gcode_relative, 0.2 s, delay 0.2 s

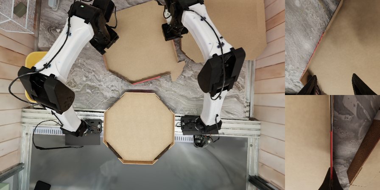R 433 -159 51, 1 -1 -100, 24 -97 1, 1. L 384 140 86, 0 -1 -100, 71 -70 1, 59. Camera 139 -13 739, 2 0 -100, -3 -100 0

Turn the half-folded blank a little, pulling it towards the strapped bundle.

T1 G91 G1 X0.2 Y-1.2 Z-1.0 A0.0 B-0.1 C-0.1 S0.0
T2 G91 G1 X0.2 Y-0.1 Z0.4 A0.0 B0.0 C0.0 S60.1
